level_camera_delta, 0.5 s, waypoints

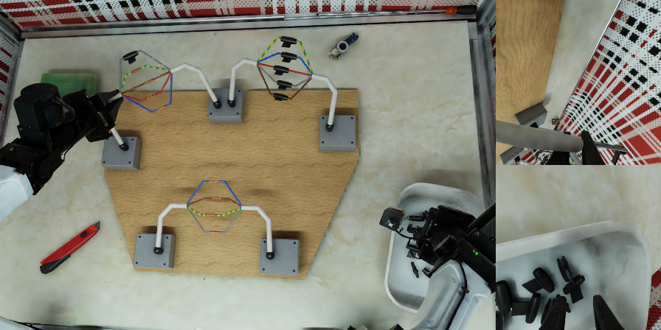R 233 893 121, -1 88 48, 35 -45 82, 25. L -389 790 373, 36 59 72, -30 -66 69, 10. Camera 942, -14 95 26, 99 14 0

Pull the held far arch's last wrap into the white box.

R428418529515479504501 L500500500500500500490
